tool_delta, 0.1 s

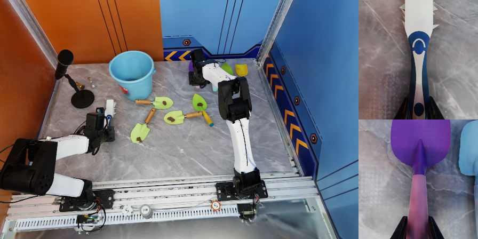R 97 836 757, -3 87 48, 100 0 7, 21. L -332 863 472, -4 79 61, 100 0 7, 22. Camera 878, 0 85 53, 100 0 0

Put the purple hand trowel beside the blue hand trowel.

R481501516500495500479 L500500500500500500478
